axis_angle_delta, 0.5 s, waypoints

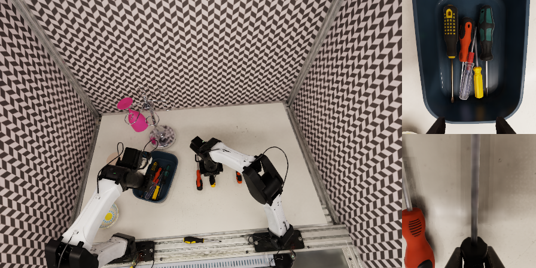R 304 -57 40, 0 -2 -100, 6 -100 2, 19. L 244 229 145, 26 -10 -96, -33 -94 1, 49. Camera -93 -8 993, 55 -1 -84, -7 -100 -3

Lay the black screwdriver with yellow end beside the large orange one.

right position: 0.6 -0.1 -1.6; rotation: 0.28 -0.22 -0.93 2.3; gripper: 0.0
left position: 0.0 0.0 0.0; rotation: 0.22 0.97 -0.02 0.1; gripper: 5.0
